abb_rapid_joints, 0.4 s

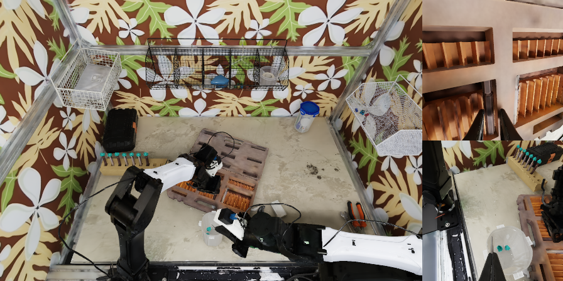R joints 76 63 41 -8 7 3, 103 38 193, 31 81 -50, 93 -36 0, 2. L joints -33 108 70 -35 18 -14, 306 46 38, 4 -41 -91, -38 -85 37, 17. Camera -116 60 885, 63 0 -78, 0 -100 0
T_ROB_R: MoveAbsJ [75.6,62.6,40.5,-7.8,7.0,2.9], vmax, fine, tool0;
T_ROB_R: g_MoveTo 2.1;
T_ROB_L: MoveAbsJ [-32.6,108.4,70.1,-34.5,18.0,-14.2], vmax, fine, tool0;
T_ROB_L: g_MoveTo 16.7;

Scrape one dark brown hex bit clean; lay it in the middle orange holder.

T_ROB_R: g_MoveTo 0.0;
T_ROB_L: MoveAbsJ [-31.8,102.7,74.4,-42.7,16.0,-14.4], vmax, fine, tool0;
T_ROB_L: g_MoveTo 16.0;
